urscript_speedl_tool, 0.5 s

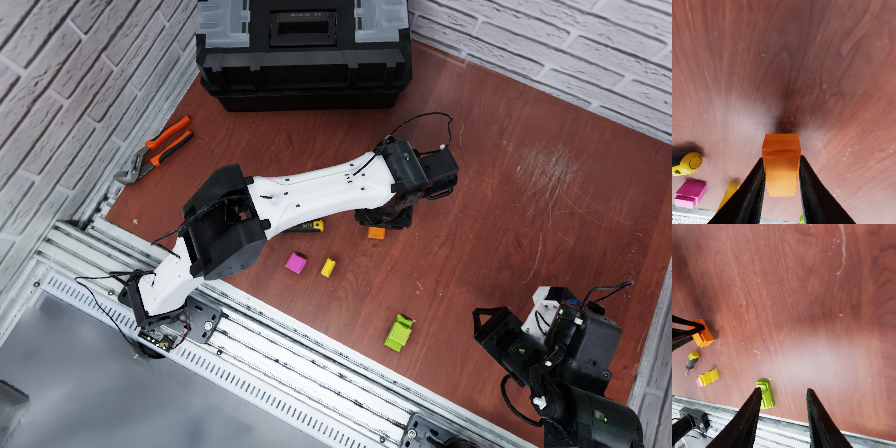R 256 647 -27, -10 91 39, 70 35 -62, 44. L 81 714 175, -2 100 -1, 99 2 -12, 31. Camera 754, -1 97 22, 100 1 0

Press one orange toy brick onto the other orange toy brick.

speedl(in_tool([0.000, 0.000, 0.000, 0.00, 0.00, 0.00]), a=5) # right
rq_move(129) # right
speedl(in_tool([-0.005, -0.001, -0.001, 0.00, 0.00, 0.01]), a=5) # left
rq_move(255) # left
